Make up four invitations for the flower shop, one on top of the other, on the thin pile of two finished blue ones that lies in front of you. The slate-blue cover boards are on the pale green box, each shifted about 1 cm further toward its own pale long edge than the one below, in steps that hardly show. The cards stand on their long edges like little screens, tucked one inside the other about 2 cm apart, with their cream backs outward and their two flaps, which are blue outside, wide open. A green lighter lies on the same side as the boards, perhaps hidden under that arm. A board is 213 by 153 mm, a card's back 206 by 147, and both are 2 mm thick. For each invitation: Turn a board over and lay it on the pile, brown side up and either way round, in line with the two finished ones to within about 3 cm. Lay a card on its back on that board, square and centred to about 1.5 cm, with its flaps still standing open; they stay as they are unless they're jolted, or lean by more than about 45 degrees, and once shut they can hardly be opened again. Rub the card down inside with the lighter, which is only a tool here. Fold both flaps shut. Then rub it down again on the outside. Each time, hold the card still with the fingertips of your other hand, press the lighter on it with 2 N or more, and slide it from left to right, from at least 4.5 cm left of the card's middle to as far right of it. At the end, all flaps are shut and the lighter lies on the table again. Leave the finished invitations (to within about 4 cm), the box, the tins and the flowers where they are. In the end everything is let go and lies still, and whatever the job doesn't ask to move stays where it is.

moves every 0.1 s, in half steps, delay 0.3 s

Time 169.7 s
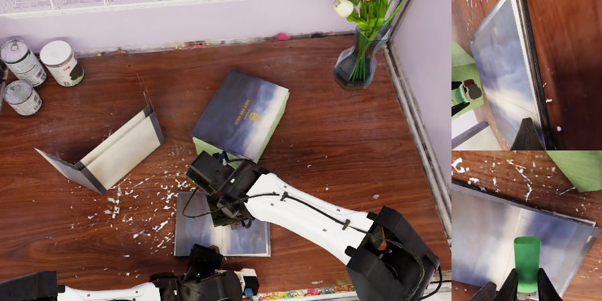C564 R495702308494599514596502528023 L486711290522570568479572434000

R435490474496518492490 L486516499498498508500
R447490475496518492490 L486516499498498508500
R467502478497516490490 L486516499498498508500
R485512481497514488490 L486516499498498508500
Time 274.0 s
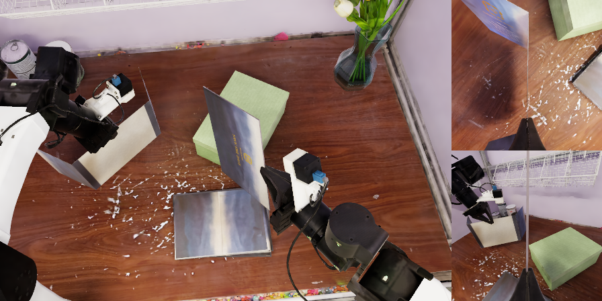C564 R509647310438517576578512561001 L434671340522594526573502432002

R494544474529516446499
R491548475529514444499
R489548475529514446499
R491544477529512448499
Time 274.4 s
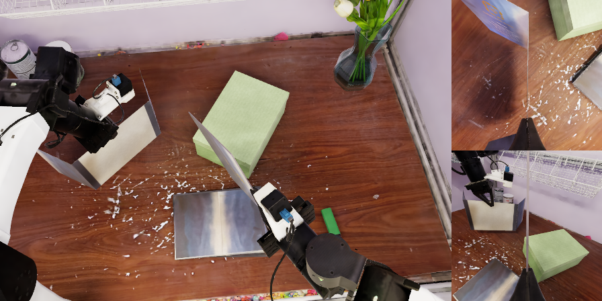C564 R505652302442521579577483561001 L434671340522594526573502432002

R489544479529512450499
R489546481529510450499
R489550483529510450499
R489554483529508450499
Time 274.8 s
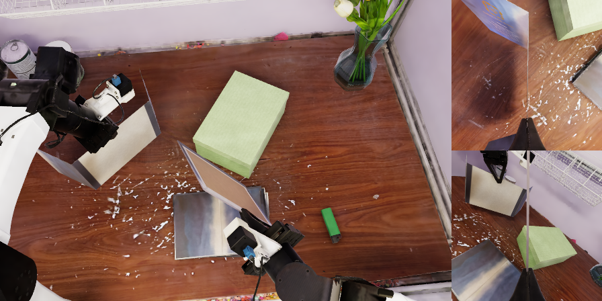C564 R501661296448526581567454558001 L434671340522594526573502432002

R489556487529506452499
R489558489527506452499
R488560493527506452499
R486562493525504451499
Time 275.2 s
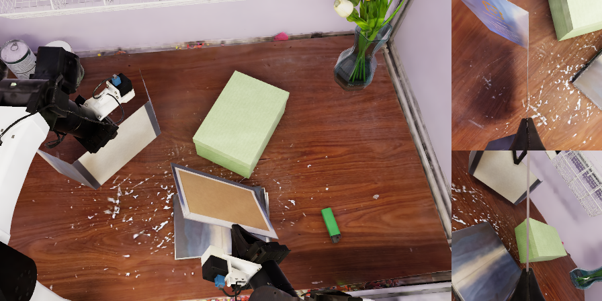C564 R498670291454529584550430551001 L434671340522594526573502432002

R488566497525502451499
R490562499525502455499
R494542504520502469499
R496534504518502475499
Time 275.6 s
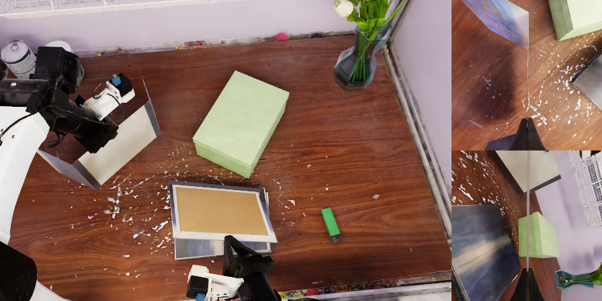C564 R495682289460532586527414544001 L434671340522594526573502432002

R498528506515504479499
R500532506515504479499
R500532506513504479499
R502518506511504487499
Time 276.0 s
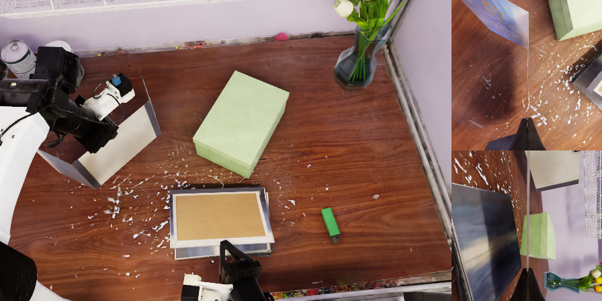C564 R493690289463532587510408538001 L434671340522594526573502432002

R502514504508506492499
R504512504508506496499
R504518504508506496499
R506518504506506496499
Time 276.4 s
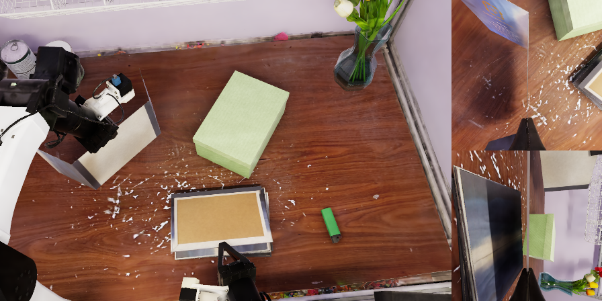C564 R492695289465533588500406535001 L434671340522594526573502432002

R508520504506506496499
R510518505506506498499
R510514505506506496499
R512510505506508498499
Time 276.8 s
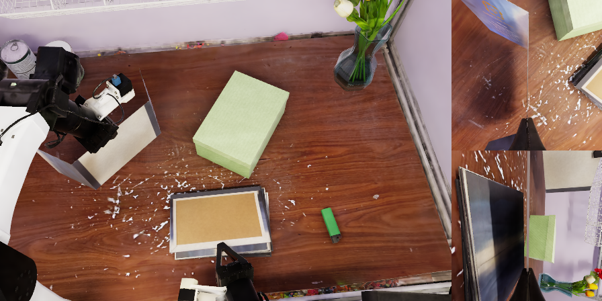C564 R491697289465532588499406534001 L434671340522594526573502432002

R510504505506508498499
R510504505506508498499
R512506505506508498499
R510506503504506498499
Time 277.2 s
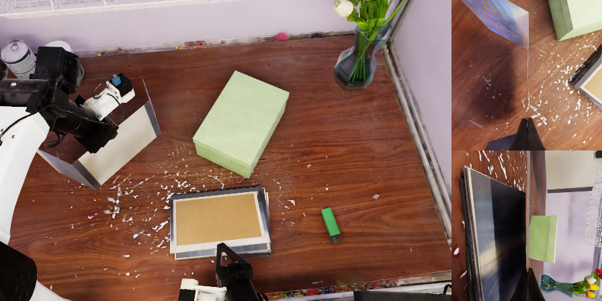C564 R491698289465532588499406534001 L434671340522594526573502432002

R506502500
R504500500
hold
hold
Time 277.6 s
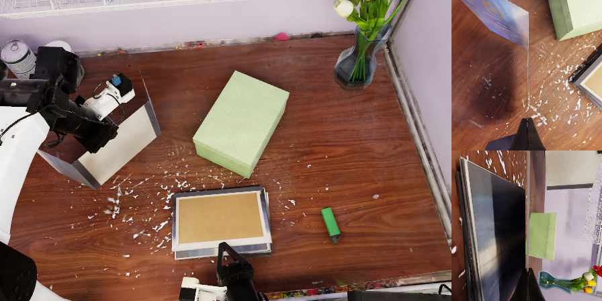C564 R492699290468531590498405532001 L434671340522594526573502432002

hold
hold
hold
R500502498500500500540
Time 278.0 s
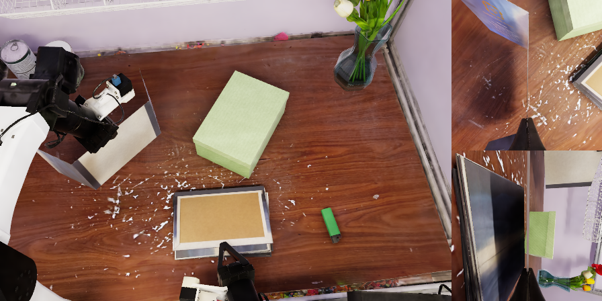C564 R493698290468530590499405531001 L434671340522594526573502432002

R500502498500500498540
R500502498500498498540
R500500500500500500523
R500500500500500498516
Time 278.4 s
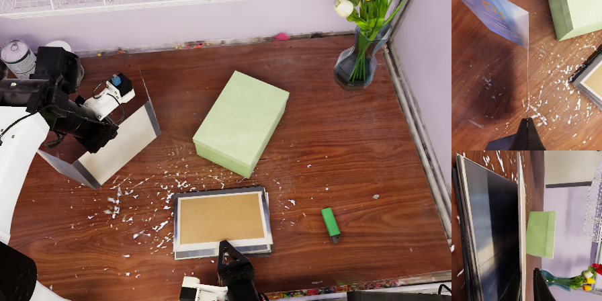C564 R493699290468530590499405531027 L434671340522594526573502432002

R498500500500500500505
hold
hold
hold
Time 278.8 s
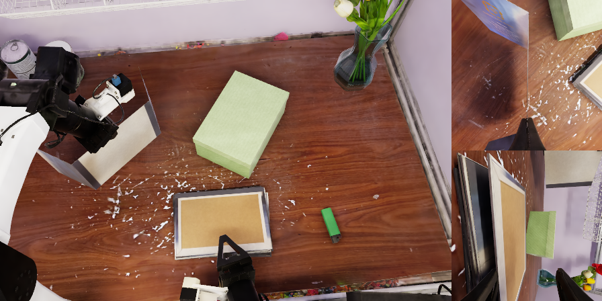C564 R493699290468530590499405531062 L434670340522594526573502432002

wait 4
R501498490
R501498478
R508498474496502502500
R513496477492508504500
R527490492486516507500
R536484502481522511500
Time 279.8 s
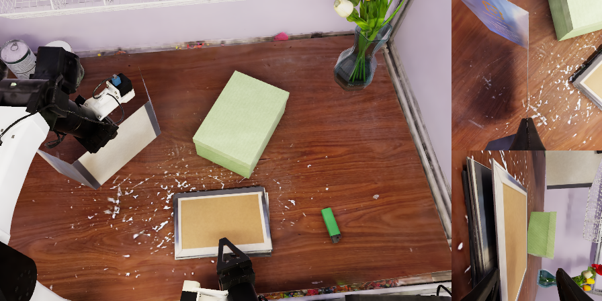C564 R493699288468530590498405531062 L434670340522594526573502432002

R549484513477528513500
R559488520473532512500
R567494522467536512500
R571498522463536512500
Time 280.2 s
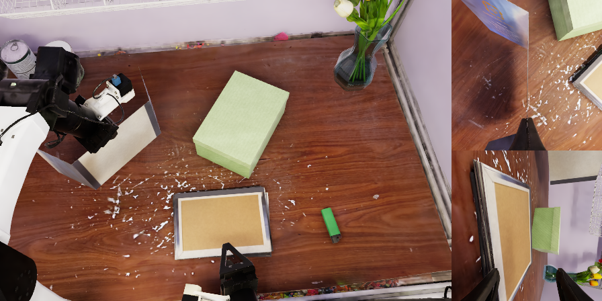C564 R495698285472535589504407537062 L434670340522594526573502432002

R571500518461536512500 L507496490500498500500
R571502514459534512500 L513494481502496500500
R569500512457534513500 L528486462510498505500
R569500512457534513500 L538482442519500509500
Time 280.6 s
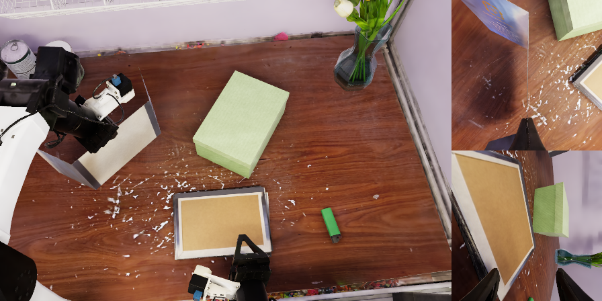C564 R502696289484544588519414547062 L434670340522594526573502432002

R568500510457534515500 L542476434531504514500
R566500508457534513500 L536476440539506518500
R564502506457534513500 L529480452545506521500
R562504504457532515500 L522486459547506523500
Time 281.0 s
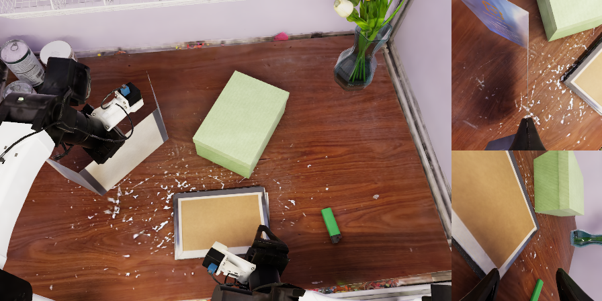C564 R512695293496558581535425556062 L440669333522593530571506430002

R562506502457532515500 L520490465549506523500
R562508500457532517500 L520488467551504523500
R556510499457530517500 L524488471553502521500
R554512497459530518500 L528490474555500519500
